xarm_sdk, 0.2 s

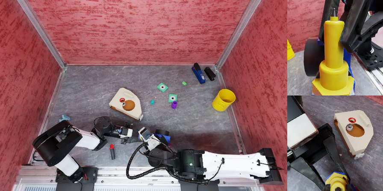R 130 -40 222, 69 54 -48, 66 -74 12, 13. L 155 -23 157, -17 -98 -3, -96 17 -22, 36. Camera -83 -38 924, 52 1 -85, 1 -100 -1
right.set_servo_cartesian([129.6, -39.7, 222.2, 166.1, -60.2, 53.9])
right.set_gripper_position(119)
left.set_servo_cartesian([155.3, -22.6, 156.8, -98.2, -77.0, 178.2])
left.set_gripper_position(320)

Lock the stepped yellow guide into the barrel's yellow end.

right.set_servo_cartesian([129.0, -40.8, 222.3, 175.4, -60.5, 35.3])
right.set_gripper_position(0)
left.set_servo_cartesian([152.3, -22.9, 156.9, -98.1, -77.1, 177.5])
left.set_gripper_position(0)
